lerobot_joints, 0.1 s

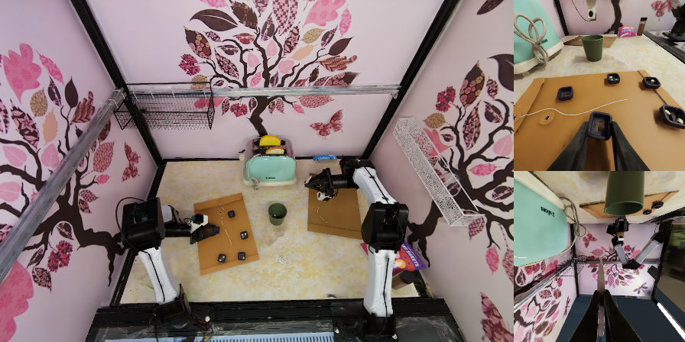R joints 2 136 123 -78 -80 89, 456 -123 214, -3 98 -18, -100 -3 0, 9. L joints 22 121 58 -48 69 115, 311 263 38, 23 -91 -34, -97 -23 -5, 31. Camera -85 39 907, 65 5 -76, 8 -100 0
{"right_j1.pos": 1.9, "right_j2.pos": 136.3, "right_j3.pos": 123.1, "right_j4.pos": -77.7, "right_j5.pos": -79.8, "right_j6.pos": 89.4, "right_grip.pos": 10, "left_j1.pos": 22.4, "left_j2.pos": 121.4, "left_j3.pos": 58.2, "left_j4.pos": -48.4, "left_j5.pos": 69.4, "left_j6.pos": 115.3, "left_grip.pos": 33}

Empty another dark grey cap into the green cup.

{"right_j1.pos": 1.9, "right_j2.pos": 136.3, "right_j3.pos": 123.1, "right_j4.pos": -77.7, "right_j5.pos": -79.8, "right_j6.pos": 89.4, "right_grip.pos": 0, "left_j1.pos": 23.0, "left_j2.pos": 122.9, "left_j3.pos": 57.3, "left_j4.pos": -48.9, "left_j5.pos": 67.9, "left_j6.pos": 115.5, "left_grip.pos": 22}
